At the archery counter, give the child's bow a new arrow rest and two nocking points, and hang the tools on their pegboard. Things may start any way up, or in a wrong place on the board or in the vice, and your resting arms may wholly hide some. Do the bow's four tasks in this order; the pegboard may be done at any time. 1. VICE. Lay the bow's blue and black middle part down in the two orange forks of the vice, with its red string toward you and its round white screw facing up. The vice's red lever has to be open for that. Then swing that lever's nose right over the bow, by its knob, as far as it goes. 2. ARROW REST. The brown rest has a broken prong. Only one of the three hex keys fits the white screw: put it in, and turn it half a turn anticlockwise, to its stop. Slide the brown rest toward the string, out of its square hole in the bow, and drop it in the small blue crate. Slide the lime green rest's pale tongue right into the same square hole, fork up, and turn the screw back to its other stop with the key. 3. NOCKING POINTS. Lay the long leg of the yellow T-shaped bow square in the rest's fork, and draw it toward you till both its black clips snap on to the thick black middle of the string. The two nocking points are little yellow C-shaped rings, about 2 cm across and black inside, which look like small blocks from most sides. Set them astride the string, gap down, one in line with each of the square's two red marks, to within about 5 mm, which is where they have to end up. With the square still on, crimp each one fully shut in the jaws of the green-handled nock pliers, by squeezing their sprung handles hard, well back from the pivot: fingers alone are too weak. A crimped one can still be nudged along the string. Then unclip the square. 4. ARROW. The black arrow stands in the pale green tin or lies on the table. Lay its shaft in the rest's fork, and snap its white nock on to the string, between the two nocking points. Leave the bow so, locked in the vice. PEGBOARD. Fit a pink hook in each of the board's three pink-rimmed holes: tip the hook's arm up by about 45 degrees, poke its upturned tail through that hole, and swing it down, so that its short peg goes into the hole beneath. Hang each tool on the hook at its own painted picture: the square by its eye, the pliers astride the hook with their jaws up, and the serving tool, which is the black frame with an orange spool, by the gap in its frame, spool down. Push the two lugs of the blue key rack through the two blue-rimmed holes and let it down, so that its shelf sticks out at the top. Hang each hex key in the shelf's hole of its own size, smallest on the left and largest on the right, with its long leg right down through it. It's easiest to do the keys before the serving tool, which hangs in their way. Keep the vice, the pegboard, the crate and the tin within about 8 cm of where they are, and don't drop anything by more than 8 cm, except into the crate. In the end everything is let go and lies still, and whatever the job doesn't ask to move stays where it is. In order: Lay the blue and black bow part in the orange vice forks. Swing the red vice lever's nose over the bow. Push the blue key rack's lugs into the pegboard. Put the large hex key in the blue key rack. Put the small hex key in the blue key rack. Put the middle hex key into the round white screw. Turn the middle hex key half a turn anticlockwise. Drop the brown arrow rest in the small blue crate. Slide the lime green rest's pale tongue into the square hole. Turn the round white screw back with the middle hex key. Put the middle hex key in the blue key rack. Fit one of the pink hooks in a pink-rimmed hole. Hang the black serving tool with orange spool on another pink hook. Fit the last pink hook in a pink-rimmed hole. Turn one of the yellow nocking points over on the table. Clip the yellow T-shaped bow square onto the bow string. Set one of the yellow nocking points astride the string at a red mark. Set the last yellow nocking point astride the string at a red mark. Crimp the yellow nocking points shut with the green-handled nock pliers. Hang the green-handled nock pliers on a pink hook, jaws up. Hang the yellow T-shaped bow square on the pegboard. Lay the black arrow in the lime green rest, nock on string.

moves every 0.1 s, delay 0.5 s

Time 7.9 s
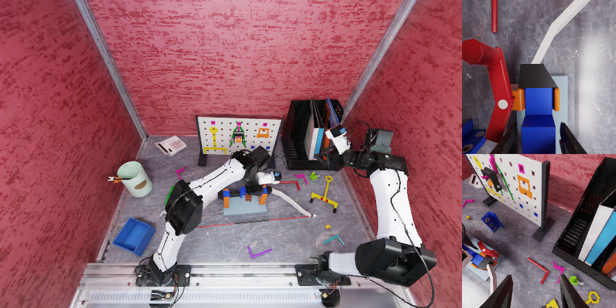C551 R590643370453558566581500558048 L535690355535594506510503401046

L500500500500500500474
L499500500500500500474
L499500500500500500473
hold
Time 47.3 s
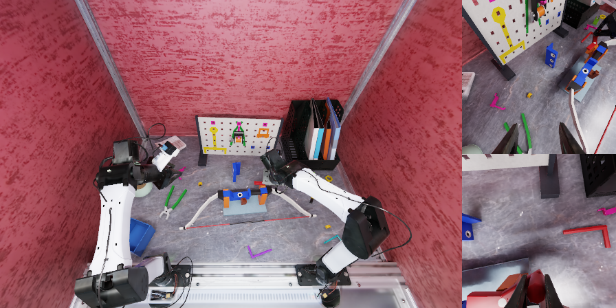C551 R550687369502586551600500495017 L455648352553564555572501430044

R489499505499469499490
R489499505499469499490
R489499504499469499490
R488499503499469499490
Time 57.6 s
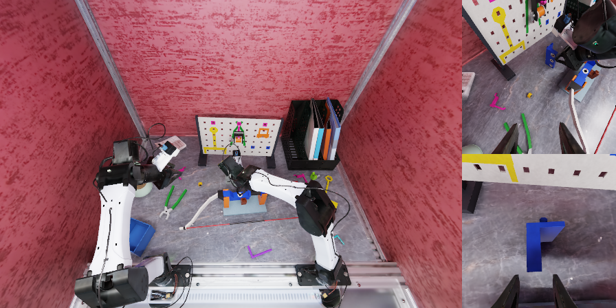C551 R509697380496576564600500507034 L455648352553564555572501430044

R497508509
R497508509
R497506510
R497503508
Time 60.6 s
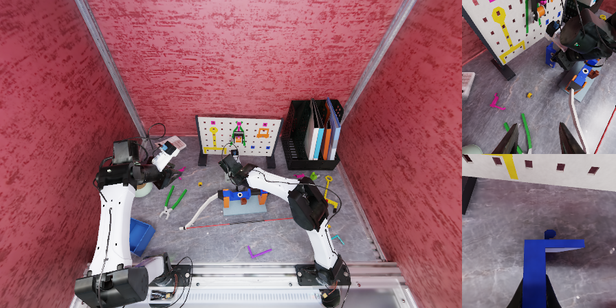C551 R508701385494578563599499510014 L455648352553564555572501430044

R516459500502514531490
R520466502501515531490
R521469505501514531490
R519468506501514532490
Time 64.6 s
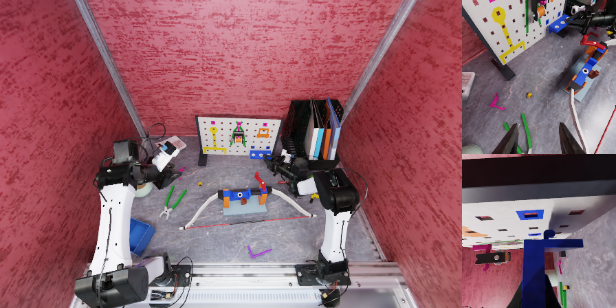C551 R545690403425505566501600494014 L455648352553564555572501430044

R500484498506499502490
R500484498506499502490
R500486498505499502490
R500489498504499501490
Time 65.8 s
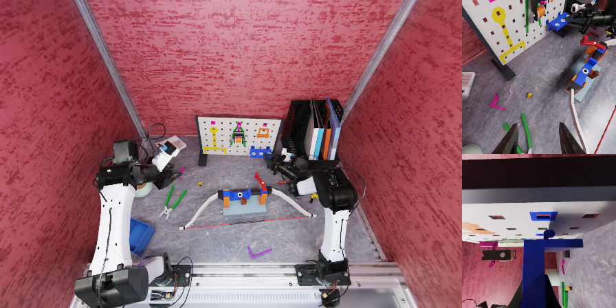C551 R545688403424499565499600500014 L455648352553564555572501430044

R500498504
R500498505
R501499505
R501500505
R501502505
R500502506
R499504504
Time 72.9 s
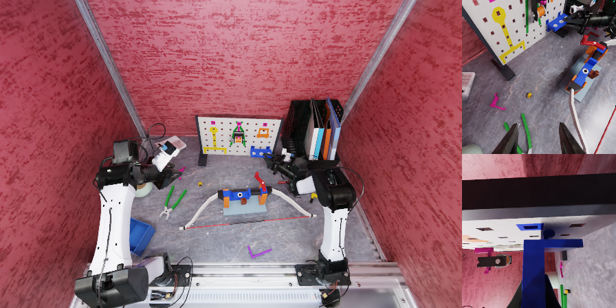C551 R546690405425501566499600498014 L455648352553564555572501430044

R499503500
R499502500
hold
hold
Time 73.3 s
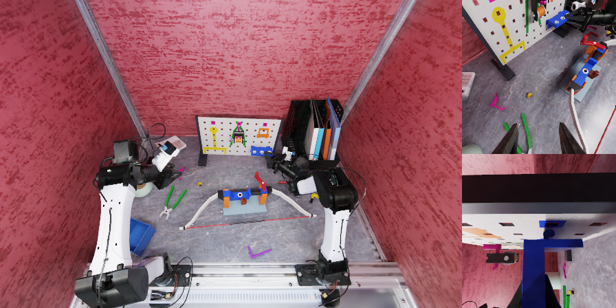C551 R546686404425498566499600502014 L455648352553564555572501430044

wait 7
R499501502500499499490
R499501503
R499501504
R498500503
R499499503
R499499503
R499499503
R499499503
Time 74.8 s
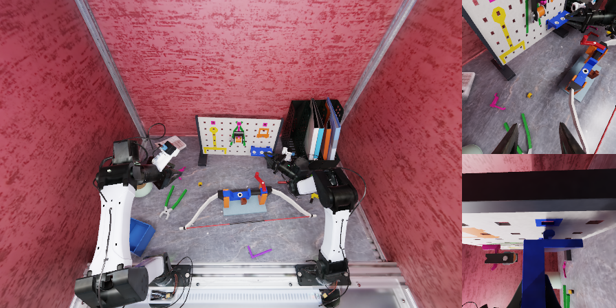C551 R546687404425499566498600500014 L455648352553564555572501430044

R499502501
R500504500
R500504500
R500504500
R500504500
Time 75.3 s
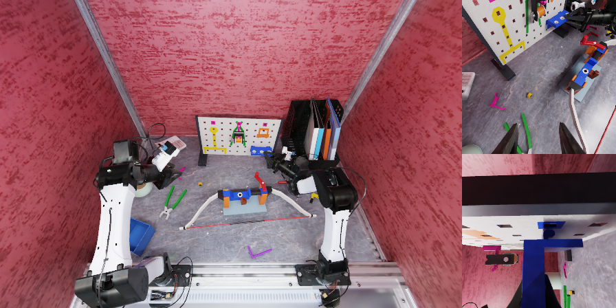C551 R546686405425498566498600501014 L455648352553564555572501430044

R500504500
R500503500
R500503500
hold
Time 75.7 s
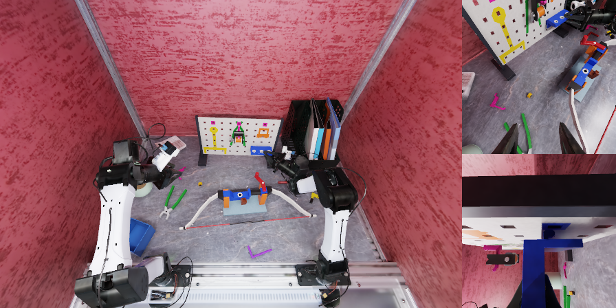C551 R546685405425498566499600502014 L455648352553564555572501430044

hold
hold
hold
hold
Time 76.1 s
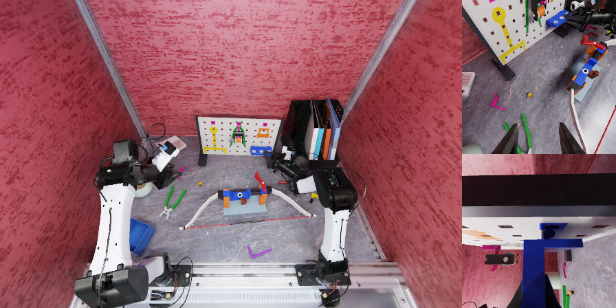C551 R545686405425498566499600501014 L455648352553564555572501430044

R501500501
R502500502
R502500504
R501499505
R501499505
R501499504
R501499504
R500499505
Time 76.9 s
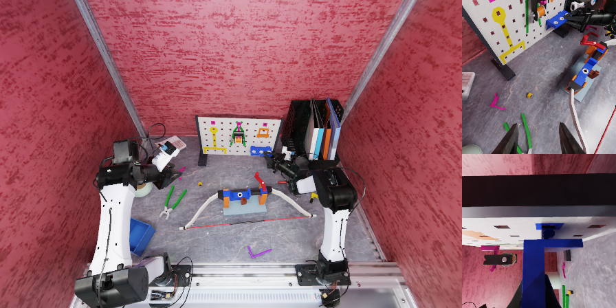C551 R545687405425499566499600501014 L455648352553564556572501430044

R501499506
R501499506
R501500505
R501500505
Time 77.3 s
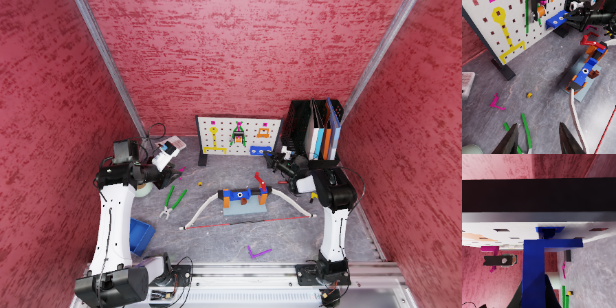C551 R545687406424498565499600501014 L455648352553564556572501430044

R501500504
R501500502
hold
hold
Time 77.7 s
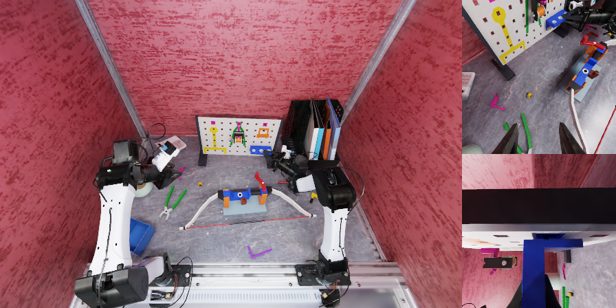C551 R545687407424498565499600501014 L455648352553564556572501430044

hold
hold
R499501499
R499502499
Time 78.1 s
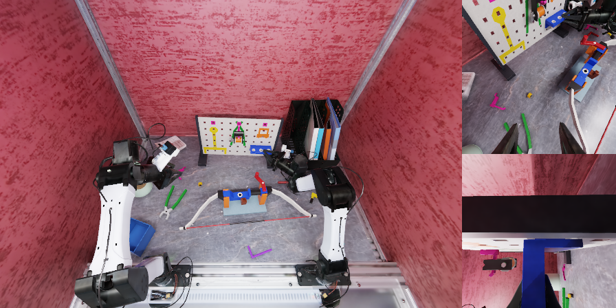C551 R545687408424498565499600501014 L455648352553564556572501430044

R500503499
R500504499
R500505499
R500504499
R500504499
R500503499
R500504499
R500504499
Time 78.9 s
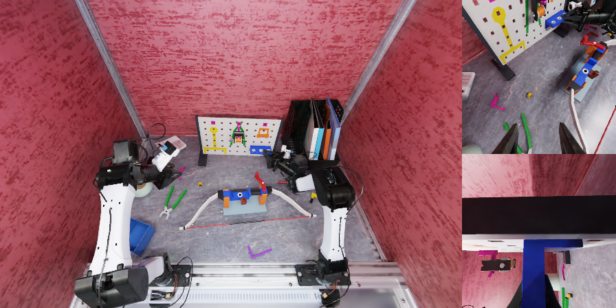C551 R545688408424499565499600500014 L455648352553564556572501430044

R500504499
R500504499
R501504499
R501504499
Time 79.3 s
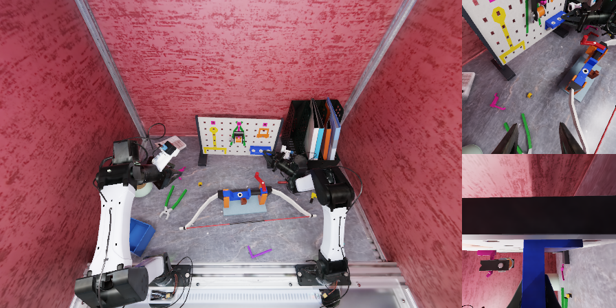C551 R545688408424499565499600501014 L455648352553564556572501430044

R501504499
R500504499
R500504499
R500504499
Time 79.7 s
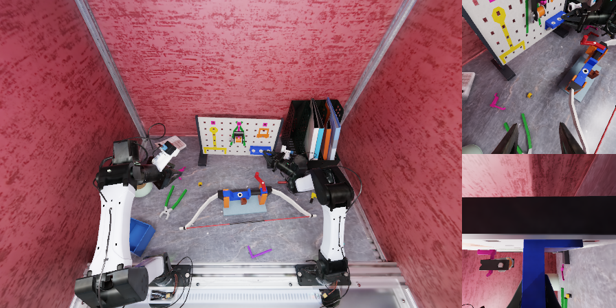C551 R545688408424498565499600502014 L455648352553564556572501430044

R501504499
R501503499
R500503499
R500503499
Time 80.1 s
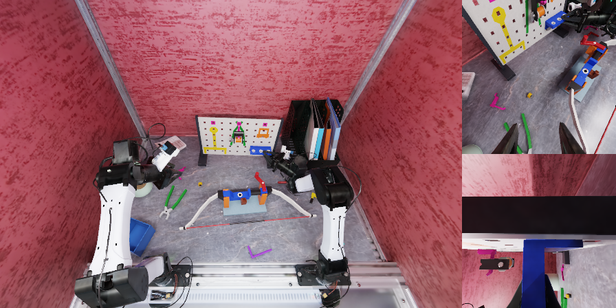C551 R545688408424498565499600502014 L455648352553564556572501430044

R500503499498501500516
R500503499498501500516
R500503499498500500514
hold
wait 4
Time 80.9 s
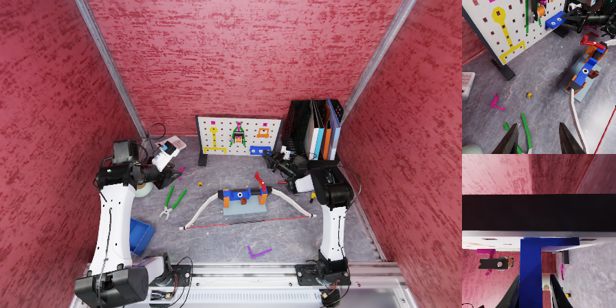C551 R545689408424498565499600502028 L455648352553564556572501430044

hold
R500498500
R500498500
R500498500
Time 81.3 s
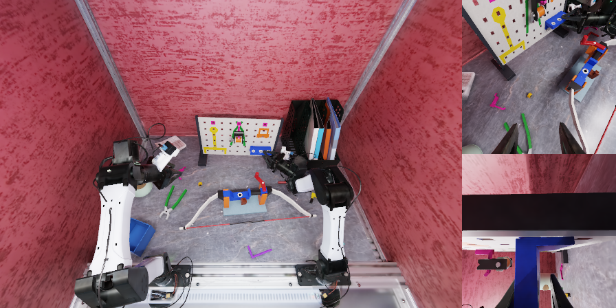C551 R545690408424499565499600501028 L455648352553564556572501430044

R500498500
R500498500
R500498500
R500498500
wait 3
R502496495
R504493490
R507492482500501498500
R508490476500502497500
R512495475499501490500
R516499477499500484500
R516503475500496479500
R513509469500491477500
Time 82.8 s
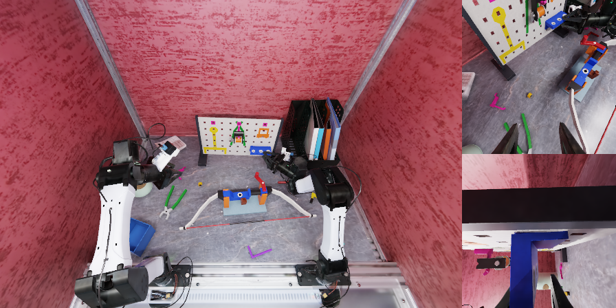C551 R546690406424500565499600499029 L455648352553564556572501430044

R508516464500487476500
R506521462500485475500
R509523464501485474500
R512524467502486474500
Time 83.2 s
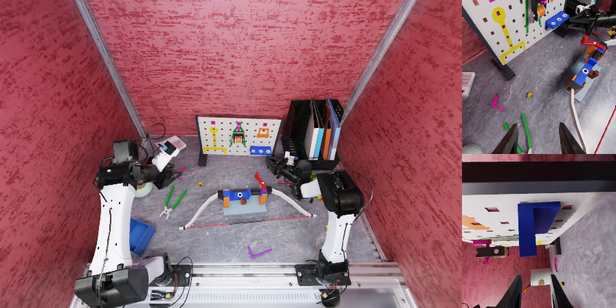C551 R549690398426508566507600496029 L455648352553564556572501430044

R518525471501489473500
R521527475501491473500
R526525479500495472500
R530522483500498472500
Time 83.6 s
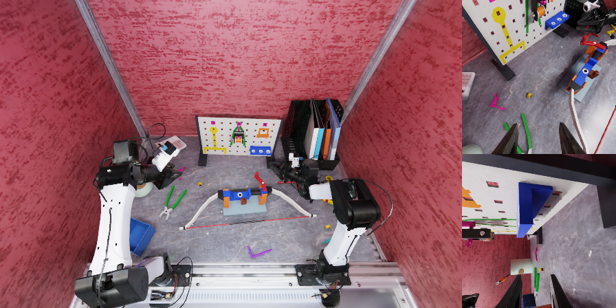C551 R553692390424525560530596498029 L455648352553564556572501430044

R534517487500500472500
R536513489501501471500
R536509490501502471500
R536504491502502471500
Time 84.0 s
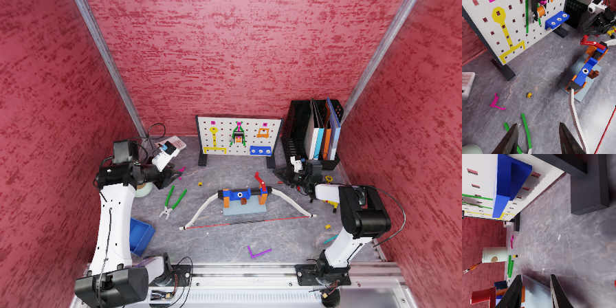C551 R559699383427543554552585502029 L455648352553564556572501430044

R535500492503502471500
R535499492503502471500
R533499491503501471500
R531499489502500471500
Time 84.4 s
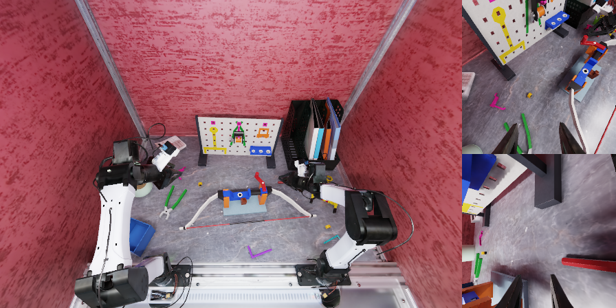C551 R568705379442561554572569501029 L455648352553564556572501430044

R529503486501499471500
R526506483500499472500
R520507485499499478500
R514508486498498483500
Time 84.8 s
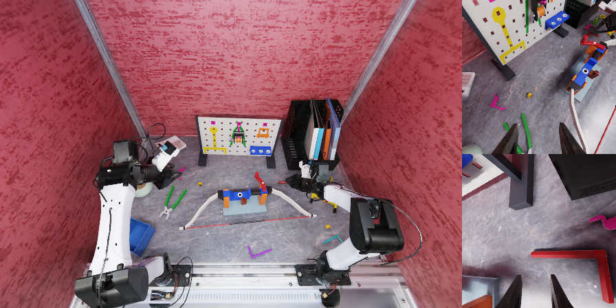C551 R578706377461572558588547500029 L455648352553564556572501430044

R512506489498498487500
R510506489498498489500
R507505490498498490500
R506504490498498491500
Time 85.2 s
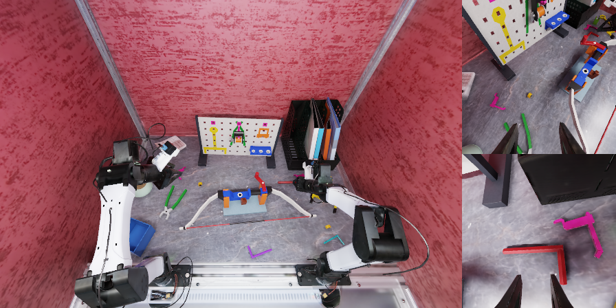C551 R586706374481578560597523500029 L455648352553564556572501430044

R505503491498497491500
R506504490498498492500
R504502492499498494500
R502501493499498496500
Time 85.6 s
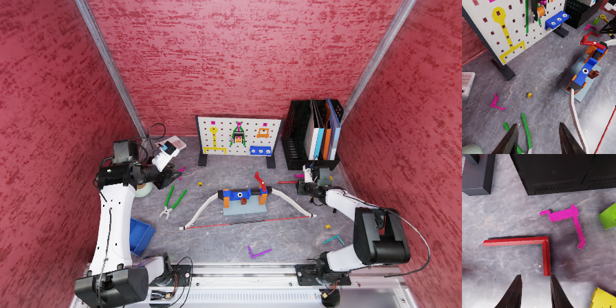C551 R590709371491581559599511501029 L455648352553564556572501430044

R501498496500498497500
R500497497
R499497497
R499498497
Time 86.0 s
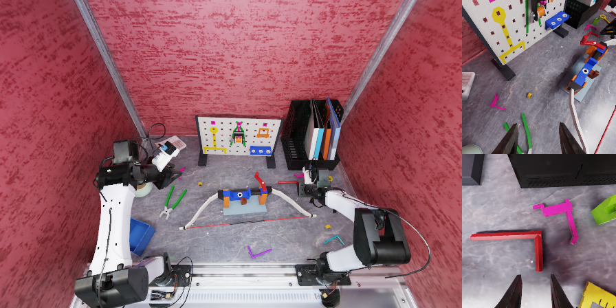C551 R592710370496582557600504501029 L455648352553564556572501430044

R499499497
R499500497
R499501498
hold
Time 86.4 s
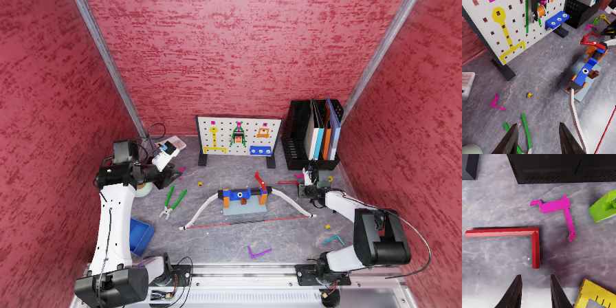C551 R592711369498582557600502502029 L455648352553564556572501430044

hold
hold
hold
R500506505
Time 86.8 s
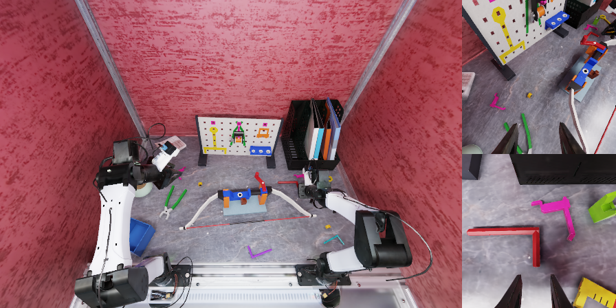C551 R592710369498582557600500503029 L455648352553564556572501430044

R499512509
R499515512
R499516513
R499511514
R499507515
R499505514
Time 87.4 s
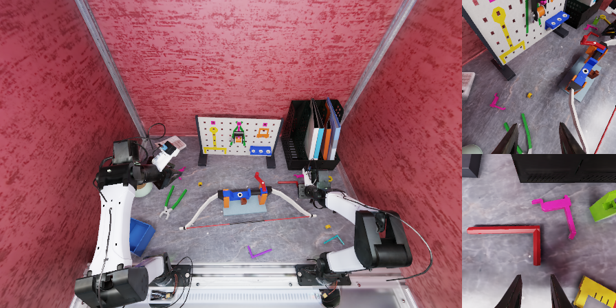C551 R592710368498582557600500503029 L455648352553564556572501430044

R499505514
R500505514
R500503513
R500502513
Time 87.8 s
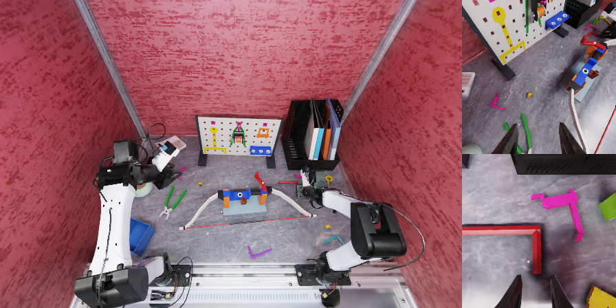C551 R592715370498584555600500503029 L455648352553564556572501430044

R500501513
R500501512
R500500512
R500499511
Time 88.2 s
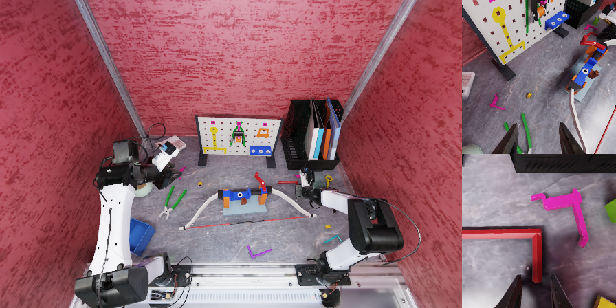C551 R592718371498584555600500504029 L455648352553564556572501430044

R500499511
R500499510
R500499510
R500499508
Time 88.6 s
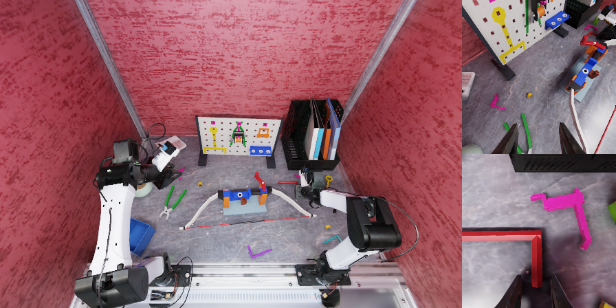C551 R592719371498583555600500504029 L455648352553564556572501430044

R500499505
R500499503
hold
R500499501500501500471
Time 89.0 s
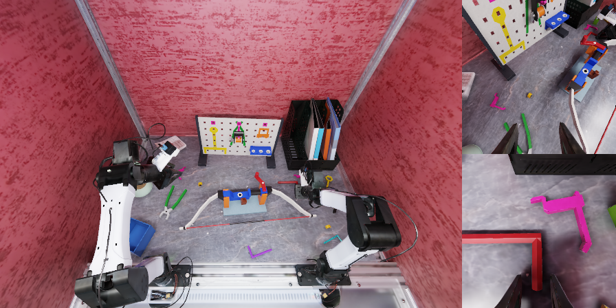C551 R592719372498583556600500504029 L455648352553564556572501430044

R500499501500501500471
R500500500500500500490
R500500500500500500491
R500500500500500500491
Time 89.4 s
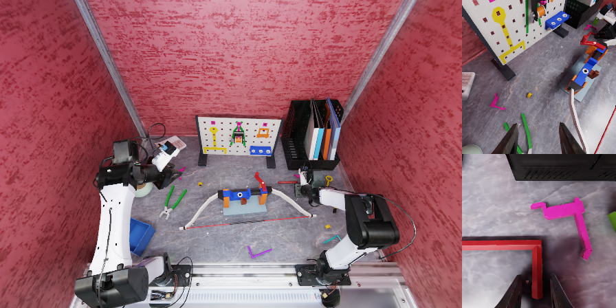C551 R591719374498582557600500504029 L455648352553564556572501430044

R499500500500500500491
hold
hold
hold
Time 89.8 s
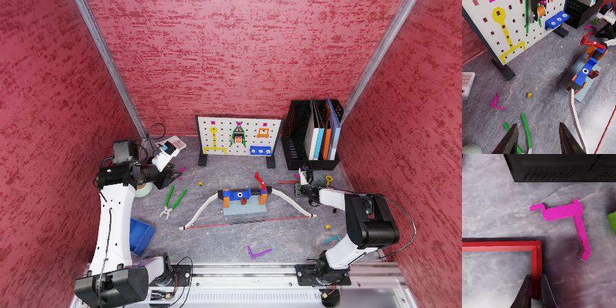C551 R592718374498582557600500503009 L455648352553564556572501430044

hold
R499489500
R498478500500498500491
R489469504501492499491
R480462506503486499491
R475461510506480497491
R475464510506476495491
R482464512509475493491
R487461516511475492491
R490457518515476491491
